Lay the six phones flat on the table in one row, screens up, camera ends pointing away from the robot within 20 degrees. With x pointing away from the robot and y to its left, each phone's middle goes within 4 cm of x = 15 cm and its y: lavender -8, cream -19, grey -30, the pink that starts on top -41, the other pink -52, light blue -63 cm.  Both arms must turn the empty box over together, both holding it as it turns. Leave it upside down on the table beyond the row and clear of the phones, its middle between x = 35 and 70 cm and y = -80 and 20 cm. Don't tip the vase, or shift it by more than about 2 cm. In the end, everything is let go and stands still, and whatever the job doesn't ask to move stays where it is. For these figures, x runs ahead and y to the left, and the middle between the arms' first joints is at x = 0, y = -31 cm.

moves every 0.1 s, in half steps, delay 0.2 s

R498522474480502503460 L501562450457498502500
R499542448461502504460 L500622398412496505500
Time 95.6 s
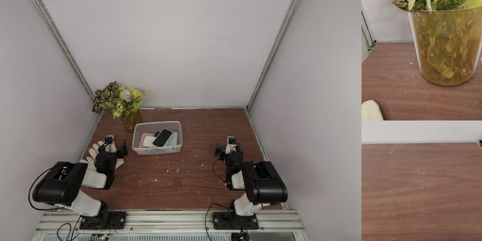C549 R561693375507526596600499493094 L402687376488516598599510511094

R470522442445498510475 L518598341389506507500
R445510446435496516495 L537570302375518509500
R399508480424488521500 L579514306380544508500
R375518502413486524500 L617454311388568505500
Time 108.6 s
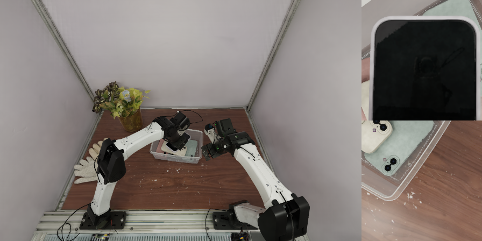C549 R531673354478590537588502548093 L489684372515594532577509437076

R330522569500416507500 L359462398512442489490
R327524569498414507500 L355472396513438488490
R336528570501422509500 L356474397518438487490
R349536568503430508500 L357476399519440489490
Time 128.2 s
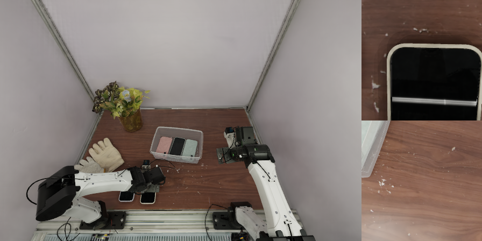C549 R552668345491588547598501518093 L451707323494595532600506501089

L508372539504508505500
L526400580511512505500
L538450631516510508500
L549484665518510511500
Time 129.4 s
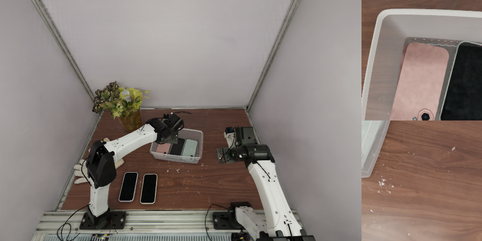C549 R552668345491588547598501518093 L474681380491586551599512498089

L481594531504500502500
L471590511498498504500
L481556509
L494528512
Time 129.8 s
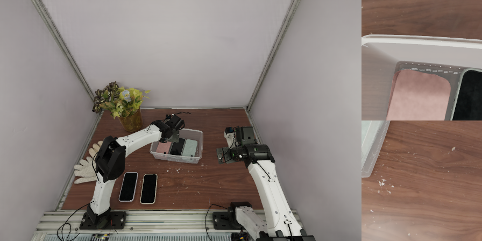C549 R552668345491588547598501518093 L473694389489584553599514498089

L501510514
L499508513
L497510510
L494510509
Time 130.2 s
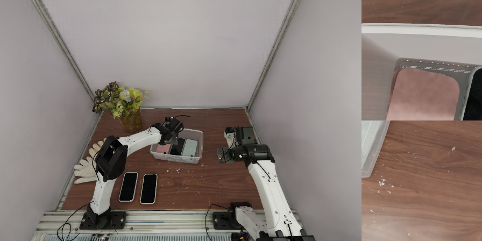C549 R552668345491588547598501518093 L472698389488584553599515499089

L496510508
L495510504
L498508501
hold
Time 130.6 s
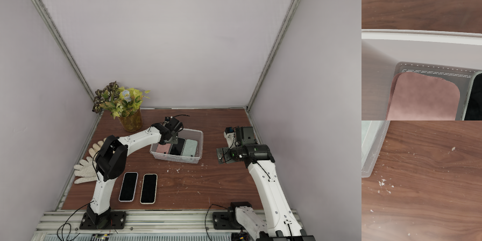C549 R552668345491588547598501518093 L472698390488583554599514499089

hold
hold
L498504501502498499500
L496506505503494498500
L496524508504494495500
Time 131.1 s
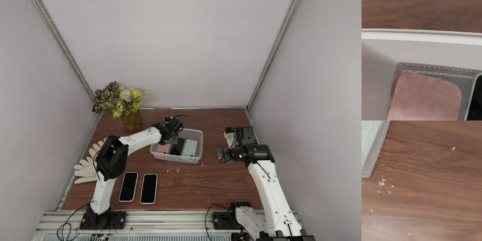C549 R552668345491588547598501518093 L472699390488584554599514499089

L497536512505492494500
L497550510503494490500
L500552507503494488500
L498540501501496487500
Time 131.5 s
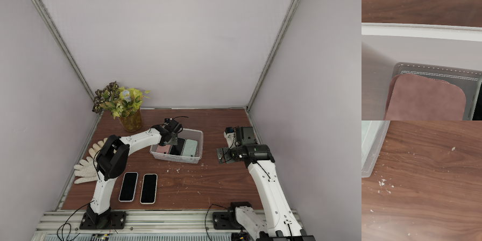C549 R552668345491588547598501518093 L471703390488583554599514500089

L500528497499496488500
L503512500500496490500
L501504502500496493500
L500504500500496493500
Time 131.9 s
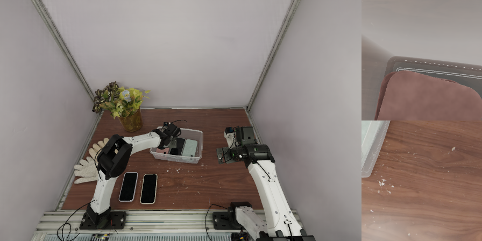C549 R552668345491588547598501518093 L469710390489584554599512501089

L500504500500496493500
L500504500500496493500
L500504500500496493500
L500504500500496493500
L500504500498496494500
L500504500498496494500
L500504500498496494500
L500504500498498494500
hold
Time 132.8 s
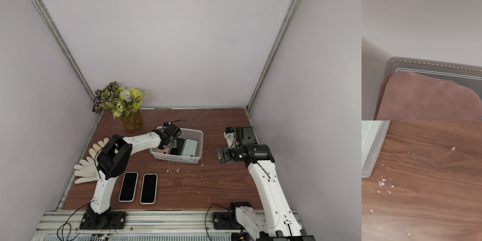C549 R552668345491588547598501518093 L470710390490584554599511501089

hold
L498502497
L507502500498506494500
L517500503500514490500
L520502500499524486500
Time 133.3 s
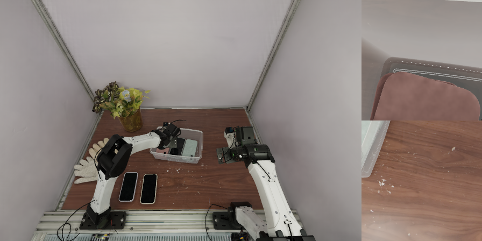C549 R552668345491588547598501518093 L470710390491584554600510502089

L522502496498532484500
L515502494496528488500
L509504491494522492500
L503502490495516496500
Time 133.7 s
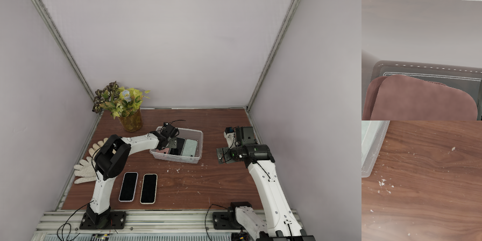C549 R552668345491588547598501518093 L471711391500583556600504495089

L499502488494510499500
L498502487494508502470
L496500488492508503470
L498502487492506503477
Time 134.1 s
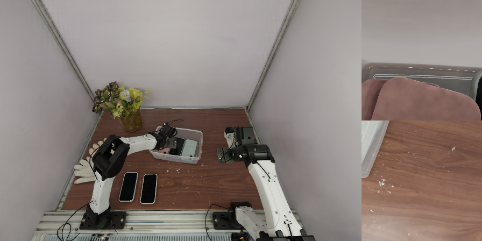C549 R552668345491588547598501518093 L472711391505583556600500490086

L498500487494506505478
L498500487495506504478
L499494491495504504490
L499490498495504504490
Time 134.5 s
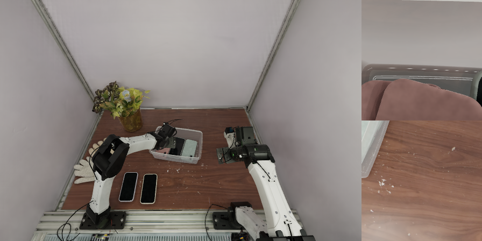C549 R552668345491588547598501518093 L472711391506583556599500489083

L508458504
L517426510
L532388504500502503479
L548354502504502499481
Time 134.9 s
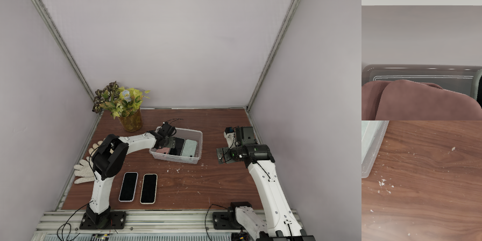C549 R552668345491588547598501518093 L471711391506585552599500488080

L542340494508500497481
L533338481509500499481
L514346462511508495490
L502342452516514488490
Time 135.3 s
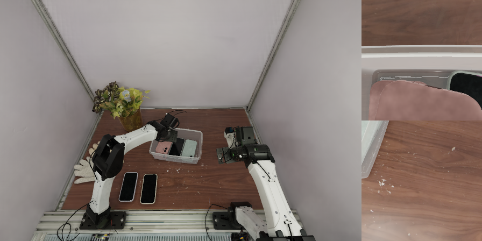C549 R552668345491588547598501518093 L475696391505587548599502487079

L506344434530542476490
L518352420541570465490
R465486510511508532500 L534370404560604456490
R431470521522514561500 L553372407578630448490
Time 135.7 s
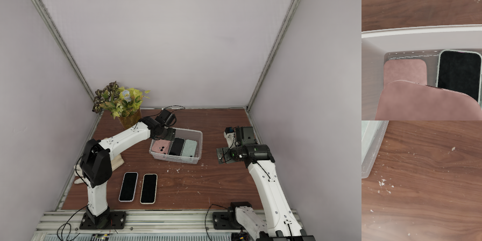C549 R552668345491588547598501518093 L473681381512587548597498477079

R378450520531516606500 L565364416606640445490
R339436514533514640500 L572348425626640442490
R315414504522494660500 L572340425643632445490
R307386500515474667500 L563338420653622445490
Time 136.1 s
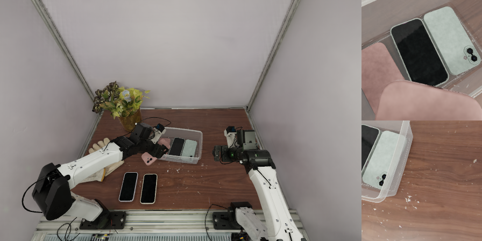C549 R543665346472577558596527512093 L470677360554572544570492429079

R307376487498446660500 L548342410664612447490
R309376466485420649500 L534348401674606447490
R312406456466400624500 L526356397678596449490
R309436449451384603500 L518364393681588450490
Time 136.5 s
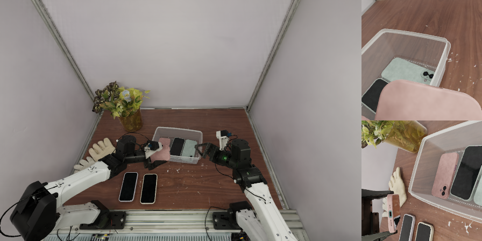C549 R516658346425534557552584519093 L474671346588537531522526406079

R327470456449392577500 L512378395675578449490
R344498463450402557500 L507396398668570452490
R386508467463426537500 L507424428626550462490
R433494472482452523500 L505440452588532471490
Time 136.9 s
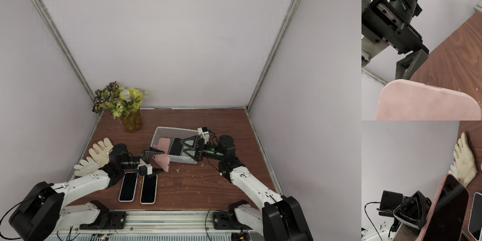C549 R494655347403507524509599508093 L476664332600507504497578438079

R473464477503476518500 L506448474558518478490
R497452482515490514500 L505456484540510483490
R501464487513494508500 L505458489531506485490
R500476490509496506500 L504460492528502487490
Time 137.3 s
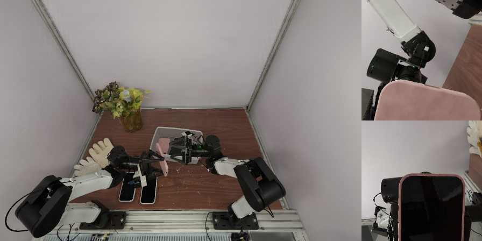C549 R483661345400499501499599490093 L477661326599499489497594467079

R500480493508496504500 L505462494525502487490
R500480493508496504500 L505462494523502488490
R500484493507498502500 L505464496521500487490
R501488494 L503470498517500490490
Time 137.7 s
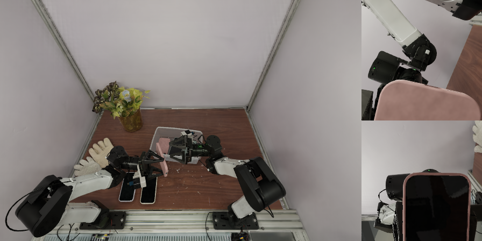C549 R483658344400497499497600493093 L477660326599498487498596472079

R500494497 L504474499512500493490
L501482502508500497490
R498504501 L501486502
R498504501 L501492502
